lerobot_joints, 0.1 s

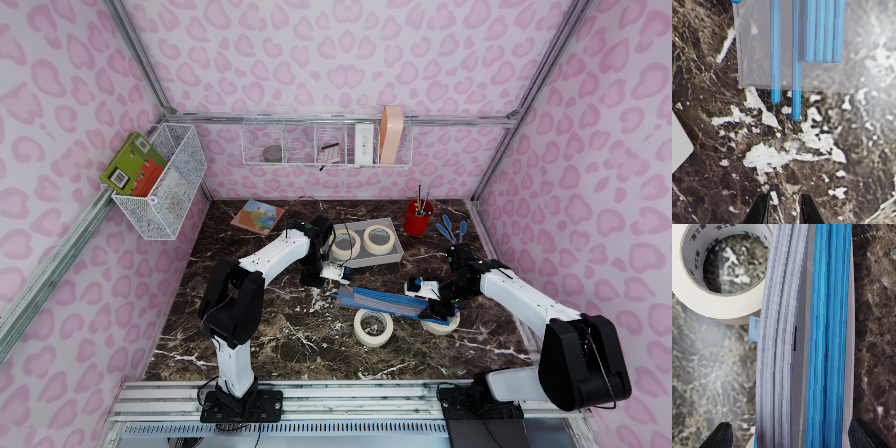R joints 8 81 48 -49 -29 -71, 236 -186 89, 5 50 -86, 99 -13 -2, 63. L joints -27 108 84 -63 8 73, 309 114 91, -3 -15 -99, -98 20 0, 18. Camera -104 70 871, 64 -1 -77, -1 -100 0
{"right_j1.pos": 8.5, "right_j2.pos": 80.6, "right_j3.pos": 48.3, "right_j4.pos": -49.2, "right_j5.pos": -29.2, "right_j6.pos": -71.5, "right_grip.pos": 68, "left_j1.pos": -27.5, "left_j2.pos": 108.4, "left_j3.pos": 84.0, "left_j4.pos": -62.8, "left_j5.pos": 8.0, "left_j6.pos": 73.2, "left_grip.pos": 19}

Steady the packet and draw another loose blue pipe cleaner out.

{"right_j1.pos": 8.1, "right_j2.pos": 81.1, "right_j3.pos": 48.7, "right_j4.pos": -47.0, "right_j5.pos": -28.3, "right_j6.pos": -69.2, "right_grip.pos": 97, "left_j1.pos": -30.2, "left_j2.pos": 109.7, "left_j3.pos": 82.5, "left_j4.pos": -60.0, "left_j5.pos": 7.7, "left_j6.pos": 70.1, "left_grip.pos": 20}
